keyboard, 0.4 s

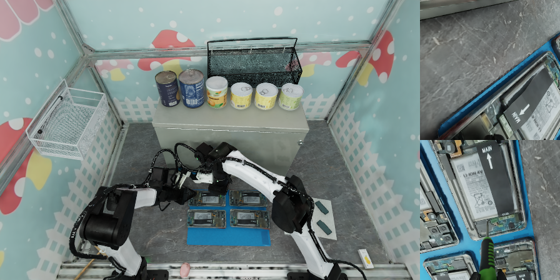R 19 810 391, 0 100 -1, 30 1 96, 12. L -94 884 412, 73 63 26, 65 -53 -54, 0. Camera 908, -2 78 62, 100 3 0

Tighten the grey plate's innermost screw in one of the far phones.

R> e15 l1 x12 L> a1 f2 k1
